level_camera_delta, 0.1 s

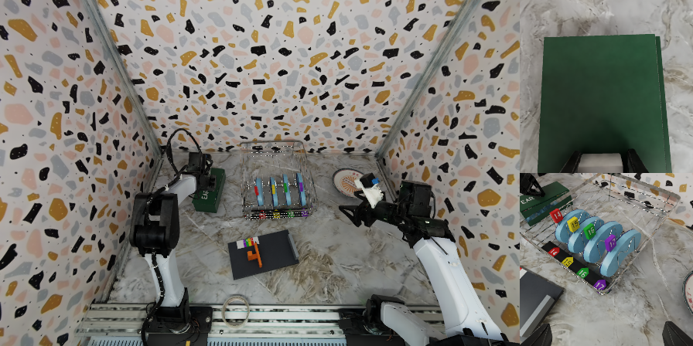R 302 617 403, -57 51 64, 75 1 66, 80. L -211 790 605, 6 82 57, 99 0 -10, 32. Camera 870, 1 77 64, 100 -2 0

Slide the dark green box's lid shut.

R500500500500500500500 L507496494499499499501
